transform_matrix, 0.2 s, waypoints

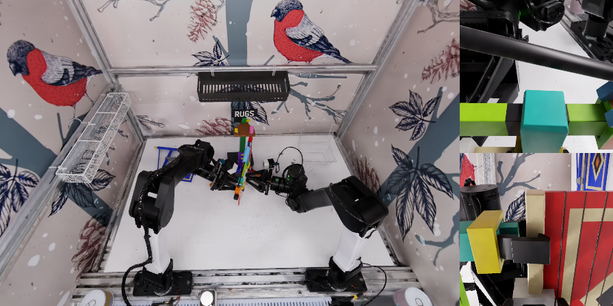R 341 -14 169, 30 95 -3, -3 -3 -100, 25. L 299 35 183, -29 -89 -35, -95 30 2, 25. Camera -126 65 876, 65 -1 -76, -2 -100 -1
right matrix: 0.954 -0.025 0.299 0.341 -0.300 -0.028 0.954 -0.014 -0.016 -0.999 -0.035 0.169; gripper: 0.025
left matrix: -0.092 -0.954 -0.286 0.299 -0.340 0.300 -0.891 0.035 0.936 0.016 -0.351 0.183; gripper: 0.025

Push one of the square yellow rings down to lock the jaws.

right matrix: 0.957 -0.012 0.289 0.341 -0.289 -0.016 0.957 -0.013 -0.007 -1.000 -0.019 0.173; gripper: 0.000
left matrix: -0.075 -0.953 -0.293 0.301 -0.400 0.298 -0.867 0.040 0.913 0.053 -0.404 0.162; gripper: 0.000
